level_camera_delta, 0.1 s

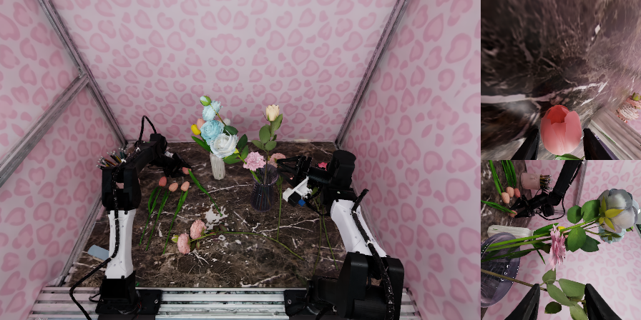R 125 579 459, -91 7 42, -10 -99 -4, 46. L -266 859 661, 60 78 18, 62 -60 50, 43. Camera 885, -1 76 65, 100 1 0

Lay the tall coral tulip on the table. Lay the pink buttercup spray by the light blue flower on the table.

R500500500500500500501 L495495493496500502501
